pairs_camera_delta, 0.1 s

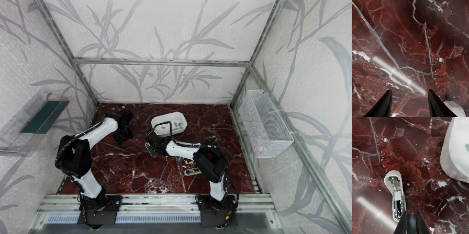R -132 191 912, -33 16 93, 80 -47 37, 12. L -317 150 906, -14 54 83, 77 -46 43, 50. Camera 901, 3 -63 -78

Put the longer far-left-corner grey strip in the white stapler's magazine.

R: position x=-16 y=+8 z=-2 rotation rx=+1.6 ry=-5.4 rz=-1.2 grip=-4 | L: position x=+0 y=+0 z=+0 rotation rx=+0.0 ry=-0.1 rz=-0.1 grip=+1
